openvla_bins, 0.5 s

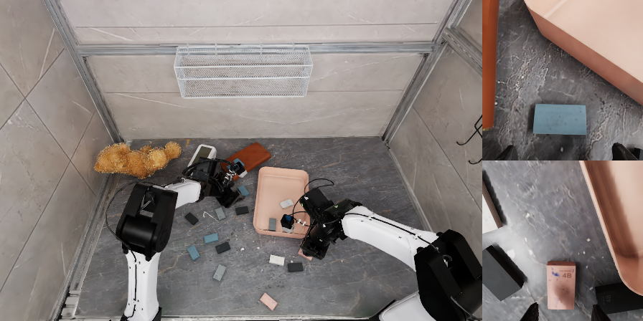R 210 269 868, -14 58 80, 51 -65 56, 37. L -18 112 1024, 63 17 76, 52 63 -57, 65. Camera 885, -1 -65 -76

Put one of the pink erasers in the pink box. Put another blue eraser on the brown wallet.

127 127 129 129 127 129 103 128 128 128 129 128 128 180
